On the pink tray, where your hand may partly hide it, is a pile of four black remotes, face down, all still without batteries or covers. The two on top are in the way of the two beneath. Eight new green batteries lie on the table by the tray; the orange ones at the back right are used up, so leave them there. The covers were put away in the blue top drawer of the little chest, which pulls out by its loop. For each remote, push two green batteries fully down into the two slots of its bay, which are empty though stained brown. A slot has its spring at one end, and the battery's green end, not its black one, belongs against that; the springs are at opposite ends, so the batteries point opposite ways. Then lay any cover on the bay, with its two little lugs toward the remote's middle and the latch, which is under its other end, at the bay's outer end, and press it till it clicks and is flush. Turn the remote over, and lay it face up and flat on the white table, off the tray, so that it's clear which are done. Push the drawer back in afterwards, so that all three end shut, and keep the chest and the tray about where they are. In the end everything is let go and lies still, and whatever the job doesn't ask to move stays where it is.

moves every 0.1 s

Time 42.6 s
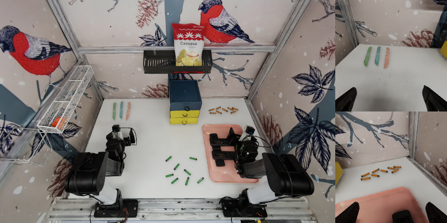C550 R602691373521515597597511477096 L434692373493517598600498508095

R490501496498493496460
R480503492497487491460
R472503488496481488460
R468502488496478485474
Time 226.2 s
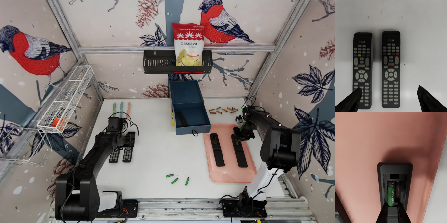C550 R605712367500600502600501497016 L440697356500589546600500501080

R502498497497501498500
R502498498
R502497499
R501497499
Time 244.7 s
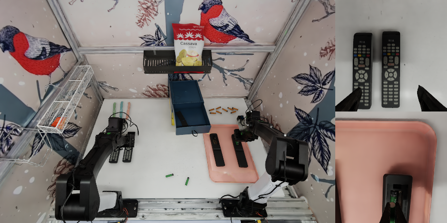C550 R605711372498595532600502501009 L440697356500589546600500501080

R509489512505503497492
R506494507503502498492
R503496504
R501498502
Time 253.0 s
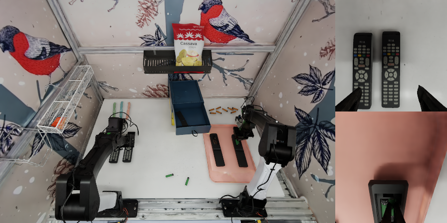C550 R608716371501600500600499497006 L440697356500589546600500501080

R497523489495500501500
R497526488494500502500
R497527487494500502500
R496530486493499502500
R496533485493499502500
R496534485492499502500
R500500500500500500500
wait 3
R499488501
R499474501
R489456503504498501540
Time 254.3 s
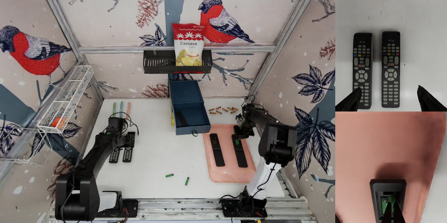C550 R608713373501600501600499497015 L440697356500589546600500501080

R478444501506496501540
R467436499508495502522
R462430500510495502500
R461431500511496503500
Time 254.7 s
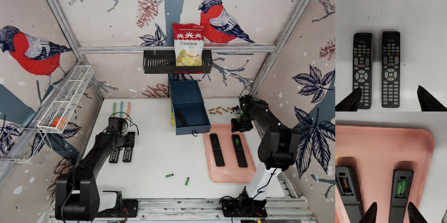C550 R598695375501600509600498504045 L440697356500589546600500501080

R460434498510497503500
R460436497510497504500
R461436498510497504500
R461436497510497504500
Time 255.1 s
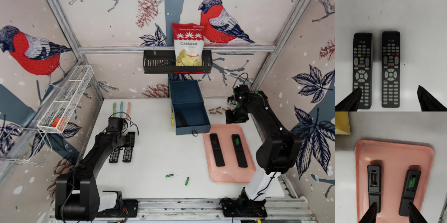C550 R585677378499598520600499510045 L440697356500589546600500501080

R462436496510497504500
R459443495509496504500
R457451495507497504500
R457469495504497503500
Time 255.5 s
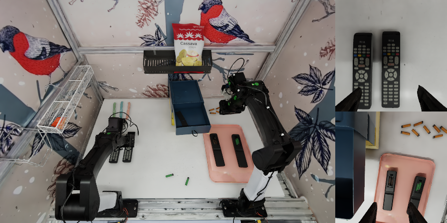C550 R570657379493594533599502517045 L440697356500589546600500501080

R458484496502498503500
R464494496500499502500
R465497499501500502500
R463496502503500502500
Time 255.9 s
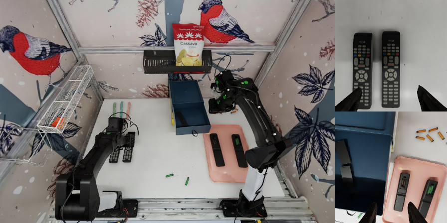C550 R556655377488594533598505521045 L440697356500589546600500501080

R460497502504500503500
R458497503505499503500
R458496506506500503500
R457495509507500504500
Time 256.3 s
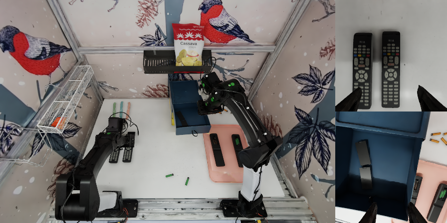C550 R541655376486593534597506525045 L440697356500589546600500501080

R471494510506501504500
R472497510505501503500
R468499510505500503500
R465500508505499502500
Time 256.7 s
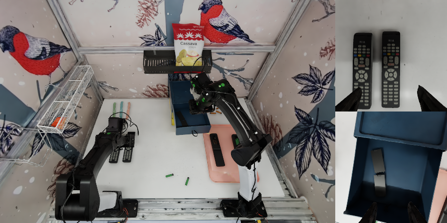C550 R531655377483592536596508527045 L440697356500589546600500501080

R467515504501498499500
R476524504498498497500
R485524506497499496500
R492524507497499496500
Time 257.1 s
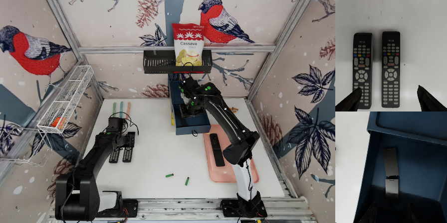C550 R522663377484594532595506530045 L440697356500589546600500501080

R496520505497499496500
R499517502497499496500
R499516501497499496500
R499516501497499496500
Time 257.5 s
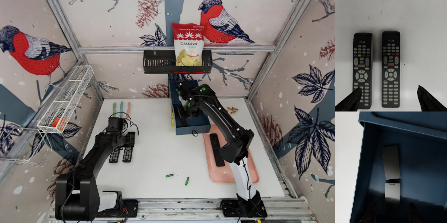C550 R522669378488595527595504530046 L440697356500589546600500501080

R500513501498499497500
R500510501499499497500
R500509501499498497500
R500511501498498497500
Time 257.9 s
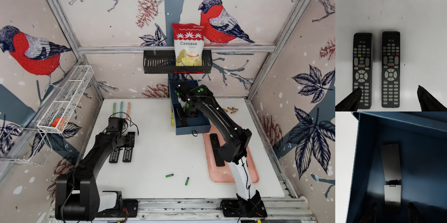C550 R521672378489596525595503530046 L440697356500589546600500501080

R500513501498498497500
R500509501499498497500
R500504501
R500502501
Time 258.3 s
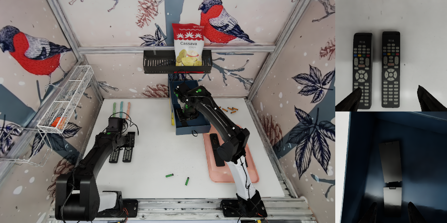C550 R521674377491597523595502530046 L440697356500589546600500501080

R500502501
hold
hold
hold
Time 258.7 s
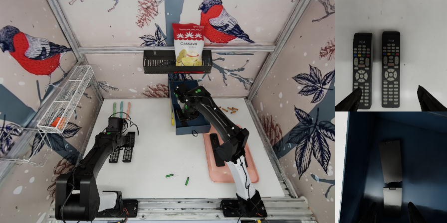C550 R521674377492597523595501531046 L440697356500589546600500501080

hold
R500503502500500499500
R500507503498500499500
R499511503497500498500
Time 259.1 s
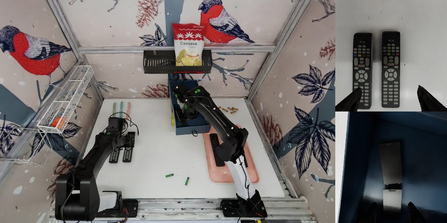C550 R521675378492597523595500532046 L440697356500589546600500501080

R500512502496500498500
R502510499496500498500
R503507498
R503506498
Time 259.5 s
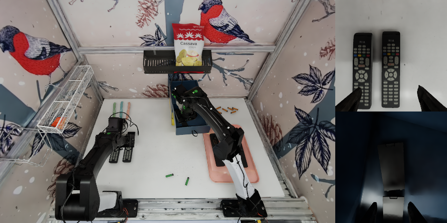C550 R521679379495598520595498533046 L440697356500589546600500501080

R503507499
R502504500
R501500501502501502500
hold
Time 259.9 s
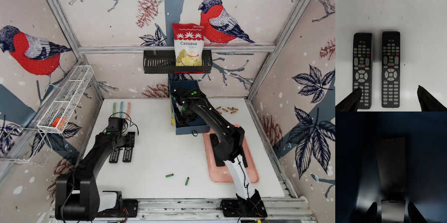C550 R521681378495598520594498533046 L440697356500589546600500501080

hold
hold
hold
hold
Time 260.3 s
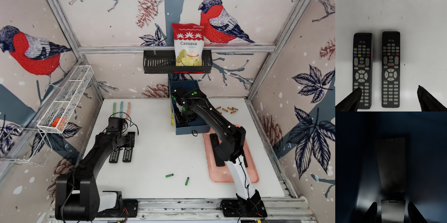C550 R521681378495598520594498533046 L440697356500589546600500501080

hold
hold
hold
R500500499499500501478
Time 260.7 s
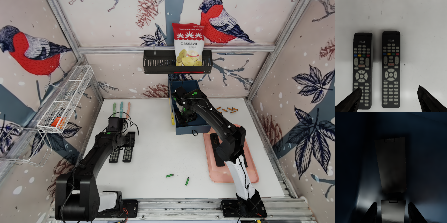C550 R521681378494598520594499533041 L440697356500589546600500501080

R500500499499500501478
R501500499499500500487
R502500498499500499493
R502500498499500499493
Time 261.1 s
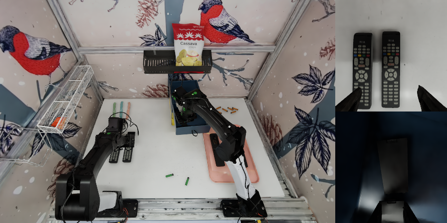C550 R520681378493598520594499533031 L440697356500589546600500501080

R502500498499500499493
R502490499502500501490
R502480499504501503490
R503460500509501506490
R503440501514501510490
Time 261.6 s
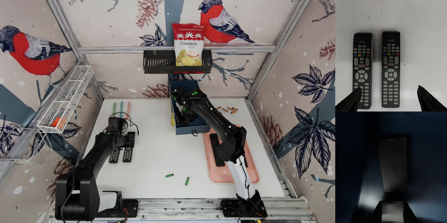C550 R521679378493597521594500533031 L440697356500589546600500501080

R505425504518502512490
R507418506520503514490
R519428509518504511490
R530442509514505508490
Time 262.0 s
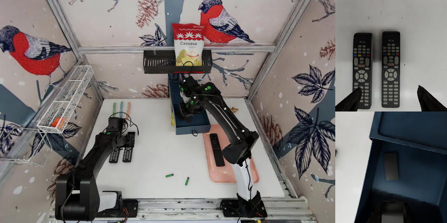C550 R524660379483592536595506531031 L440697356500589546600500501080

R540459510509505504490
R543469511507504502490
R541474509506503501490
R541479507505502500490
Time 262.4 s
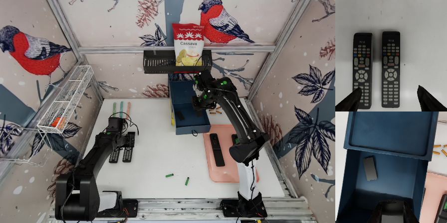C550 R538654384486590540597505523031 L440697356500589546600500501080

R541484504503501499490
R542488504502501499490
R527488503
R525494500501499500490
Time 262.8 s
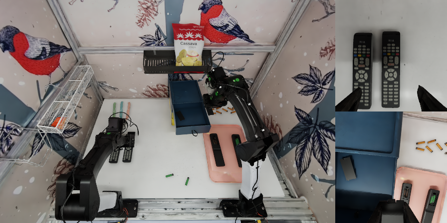C550 R552654386491592539598502518031 L440697356500589546600500501080

R527499498499499499490
R531503497497500499490
R534506497496502499490
R533512494494502499490
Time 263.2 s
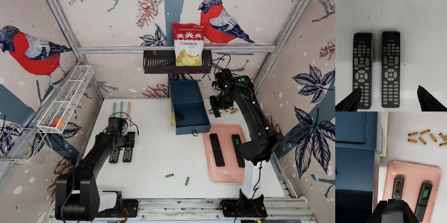C550 R563660385495595531599500515031 L440697356500589546600500501080

R529516491493501499504
R519508493496499500500
R518508494498499500490
R519510494499500500490
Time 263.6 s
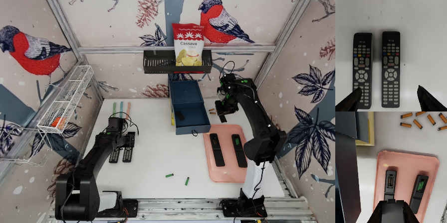C550 R572668382499598520599499512031 L440697356500589546600500501080

R523517493498501500490
R519509499501501501504
R518509502504501501500
R519511502506500502490
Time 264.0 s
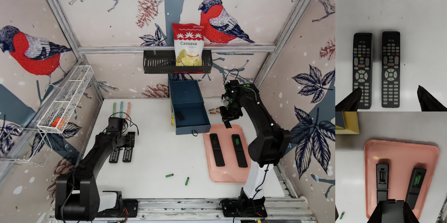C550 R580677378501599512600498509031 L440697356500589546600500501080

R522517499505501502490
R518509504506501502490
R517510506508501501504
R518513506509500501500
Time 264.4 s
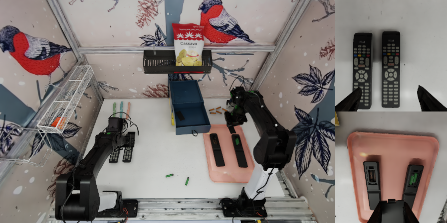C550 R587685375502600509600498505031 L440697356500589546600500501080

R522519501508501501490
R519511506508501501490
R518512510509501501490
R518515511509500501504
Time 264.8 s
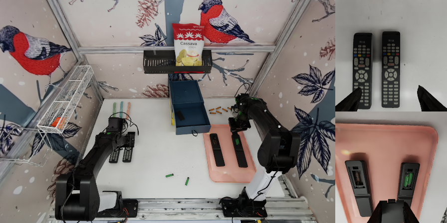C550 R595694372502600508600497501031 L440697356500589546600500501080

R520521507508501501500
R517514508508500501490
R514510511509500501490
R511507514509499501504
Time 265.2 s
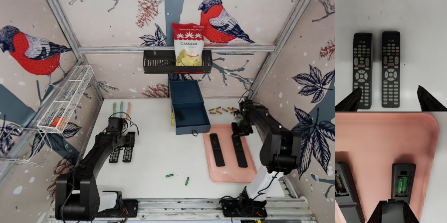C550 R601703370502600508600498499031 L440697356500589546600500501080

R510507512508500501500
R509506511507500500490
R507505510507499500490
R505505510506499501504
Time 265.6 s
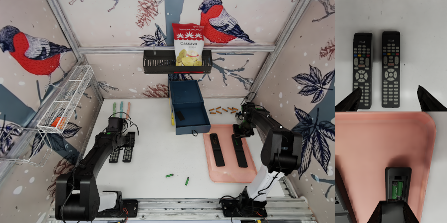C550 R604706371503599510600498497031 L440697356500589546600500501080

R505504509505499501500
R505503510505499501490
R504504509504499501490
R503506507503499501504
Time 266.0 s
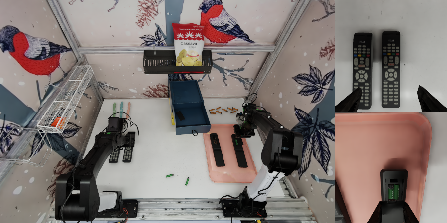C550 R605707371503599512600498497031 L440697356500589546600500501080

R502506507503499501500
R501505506503499501490
R500503507
R500502507503499501504
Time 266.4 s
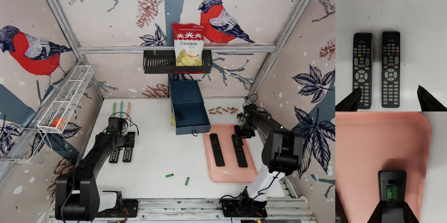C550 R606709371503599513600497496031 L440697356500589546600500501080

R499501507
R499501507502499501490
R499501505
R500501504501499501504
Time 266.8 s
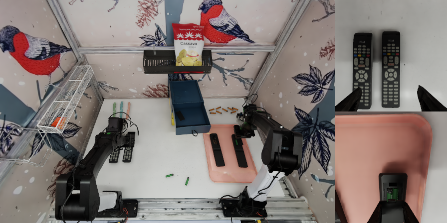C550 R606709372502599514600498497031 L440697356500589546600500501080

R500499503
R500498503501500500490
R500498502
R500498502500500500504
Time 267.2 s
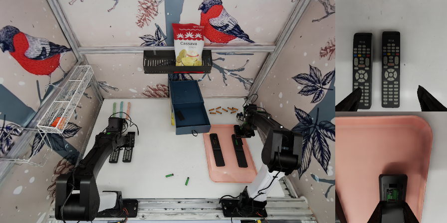C550 R606709372502599514600499497031 L440697356500589546600500501080

R500498501
R500498501
R500498501500500500490
hold
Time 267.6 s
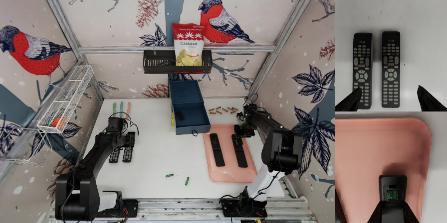C550 R606709373502599515600499497031 L440697356500589546600500501080

R500499500500500500504
R499500498
R499501498
R499501498499500500490
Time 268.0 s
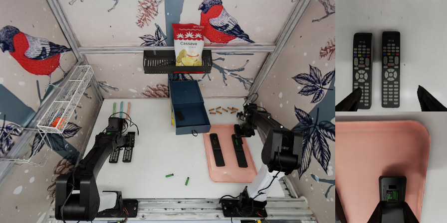C550 R606709373502599515600499497031 L440697356500589546600500501080

R500501498
R500501498499500500504
hold
hold
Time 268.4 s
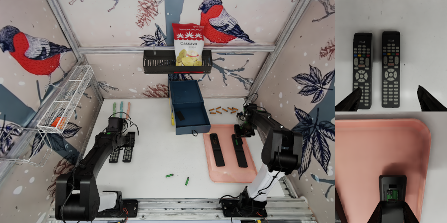C550 R606709373502599514600499497031 L440697356500589546600500501080

hold
R501502501
R501503504501500500490
R501504506
R502503508503501501504
R502504508503501501500
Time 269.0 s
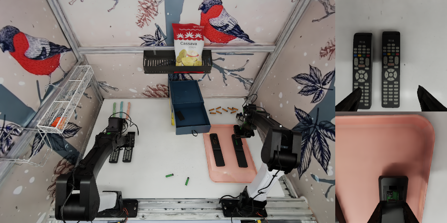C550 R606710373501599513600499497031 L440697356500589546600500501080

R502505508503501501500
R502507507
R501509506
R501510505
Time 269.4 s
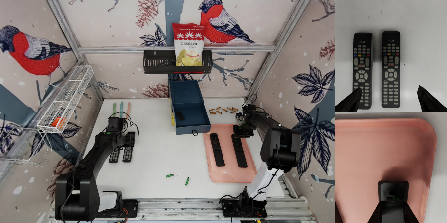C550 R606712374501599514600500497031 L440697356500589546600500501080

R501511503
R501509502
R501507501
R501504502
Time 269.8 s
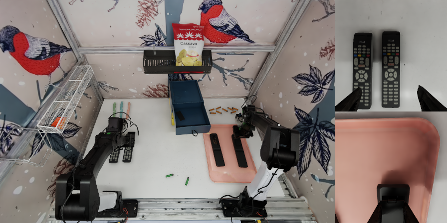C550 R606714375501599514600500497031 L440697356500589546600500501080

R501503501
R501503501
R501504500
R501503500
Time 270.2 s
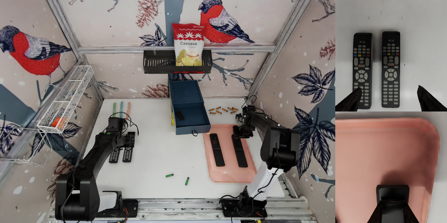C550 R606714375501599515600500497031 L440697356500589546600500501080

hold
hold
hold
hold
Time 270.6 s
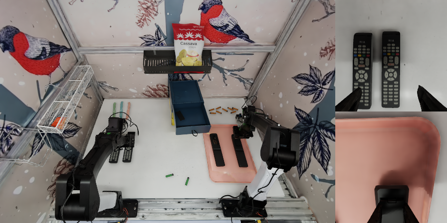C550 R606715375501599515600500497031 L440697356500589546600500501080

hold
hold
R500499500501500500514
R500499500501500500512
R500499500500500500508
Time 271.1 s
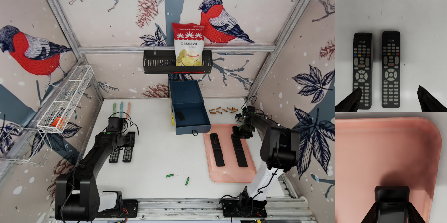C550 R606715375500599516600500497042 L440697356500589546600500501080

R500498500
R500498500
R500498500
R500495500
R500492500
R500490500
R500487501
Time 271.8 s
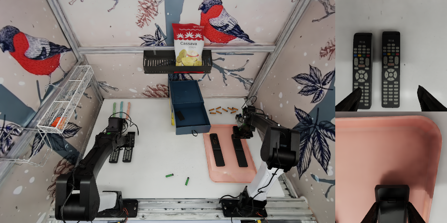C550 R606715375500599515600500497042 L440697356500589546600500501080

R500485502
R500484501
R500486498
R499487494501499499500
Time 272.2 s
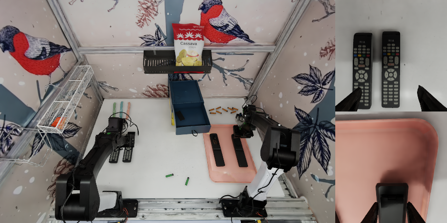C550 R606713375500599514600500497042 L440697356500589546600500501080

R499488492
R499489490
R499492490
R500494490501499499500
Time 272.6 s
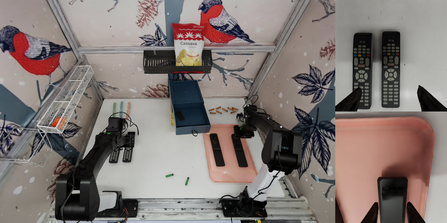C550 R606711373500599516600500497042 L440697356500589546600500501080

R500494489
R500494488
R500492490502498499500
R501493494502498499500
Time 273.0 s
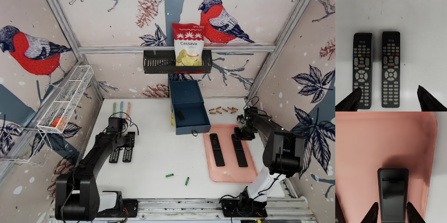C550 R606711370500599515600500497042 L440697356500589546600500501080

R501494497502498499460
R501495499502498499460
R500495499502498499481
R500495499502498499500
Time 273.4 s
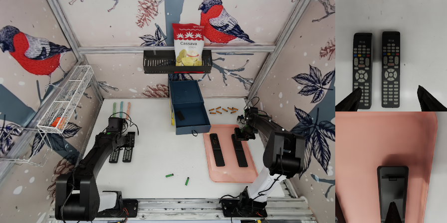C550 R606711369500599515600500497000 L440697356500589546600500501080

R500495500502498499500
R500495501
R500500501
R500505500
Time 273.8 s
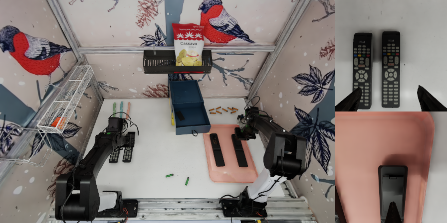C550 R606710369501599517600500498000 L440697356500589546600500501080

R500508500
R500509500
R500510501
R500511501
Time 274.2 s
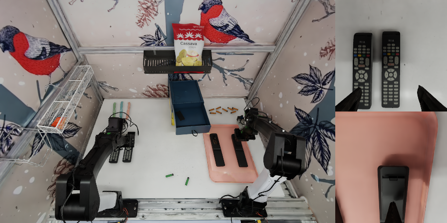C550 R606711369501598517600499499000 L440697356500589546600500501080

R500512501
R500514501
R500515500
R500516498
